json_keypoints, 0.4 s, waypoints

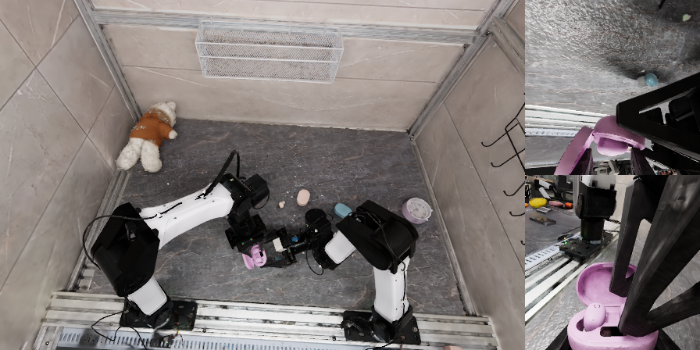R 163 33 73, -34 94 -11, 93 35 14, 59. L 165 53 107, -32 -32 -89, 49 -86 14, 29. Camera -84 40 869, 55 1 -83, 5 -100 3
{"right": {"points": [203.3, -79.2, 86.1, 126.3, 19.1, 67.7, 199.3, 46.8, 79.0]}, "left": {"points": [203.3, 91.6, 213.6, 176.6, 31.8, 110.1, 152.8, 74.0, 103.4]}}

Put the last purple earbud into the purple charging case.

{"right": {"points": [219.4, -90.7, 97.2, 154.1, 14.6, 82.5, 219.4, 33.9, 89.8]}, "left": {"points": [207.6, 114.9, 307.9, 197.5, 39.4, 206.9, 164.6, 110.2, 189.0]}}
